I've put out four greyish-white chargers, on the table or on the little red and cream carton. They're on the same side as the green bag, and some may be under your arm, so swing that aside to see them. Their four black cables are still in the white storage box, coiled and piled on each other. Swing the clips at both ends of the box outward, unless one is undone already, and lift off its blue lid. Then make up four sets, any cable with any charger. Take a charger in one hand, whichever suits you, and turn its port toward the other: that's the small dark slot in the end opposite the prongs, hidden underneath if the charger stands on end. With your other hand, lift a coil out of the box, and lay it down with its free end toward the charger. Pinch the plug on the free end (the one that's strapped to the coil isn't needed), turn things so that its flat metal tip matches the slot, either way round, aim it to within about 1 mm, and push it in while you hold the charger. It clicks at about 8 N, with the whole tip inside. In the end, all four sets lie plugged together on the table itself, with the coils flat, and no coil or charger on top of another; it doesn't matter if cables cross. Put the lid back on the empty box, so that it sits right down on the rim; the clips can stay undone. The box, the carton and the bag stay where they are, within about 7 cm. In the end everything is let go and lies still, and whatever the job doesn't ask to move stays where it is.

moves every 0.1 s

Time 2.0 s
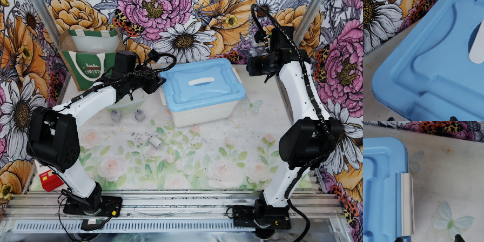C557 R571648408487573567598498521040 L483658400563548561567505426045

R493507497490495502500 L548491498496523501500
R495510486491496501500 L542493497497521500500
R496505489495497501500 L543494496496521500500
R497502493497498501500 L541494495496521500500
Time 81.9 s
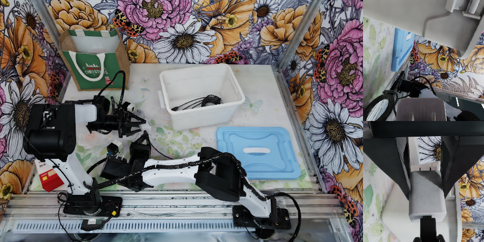C557 R469679345511517598510402516012 L467681356599513502513403520034

R494489523500503517490 L518508462486509501490
R494489523500503517490 L518509461485509501490
R494489523500503516490 L518509461484509501490
R494489523500503516490 L518508462485509501490
R494489523500503516490 L518509462485509501490
R494489523500503516490 L518509462484509501490
R494489523500503516490 L518509462484509501490
R494489523500503516490 L518509462484509501490
R494489523500503516490 L518509461484509501490
R494489523500503516490 L518510461484509501490
R494489523500503516490 L518509461484509501490
R494486523501503518490 L518511460484509502490
R493484524502503519490 L519513458483510502490
R492481525502503521490 L520514456482510503490
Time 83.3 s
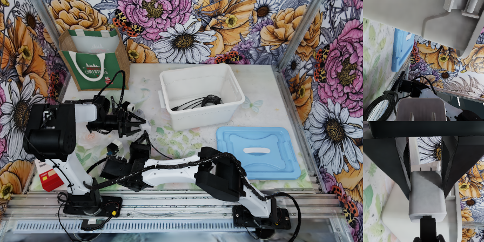C557 R469679345511517598511402516012 L467680356599513502513403519034

R492481527502504522490 L520513454481511503490
R493481529502504522490 L521513452480511502490
R492482528502504522490 L521513452480511502490
R492482528502504522490 L521513452480511502490
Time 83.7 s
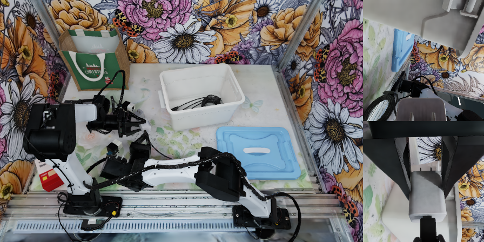C557 R469678345511517598511402516012 L467680356599513502513403519034

R492482528501504522490 L521513452480511503490
R492482528501504522490 L521513452480511503490
R492482528501503522490 L521514452480511502490
R493482528502503522490 L521513452480511502490
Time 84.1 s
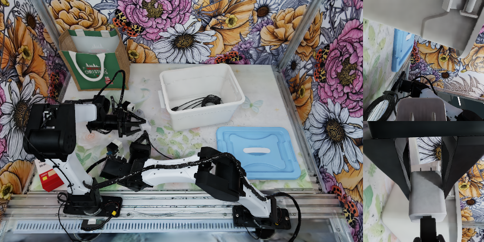C557 R469678345511517598511402516012 L467680356599513502513403519034

R493482528502503522490 L521513452480511503490
R493482528502503522490 L521513452480511503490
R493482528502503522490 L521513452480511502490
R493482528502503522490 L521514452480511502490
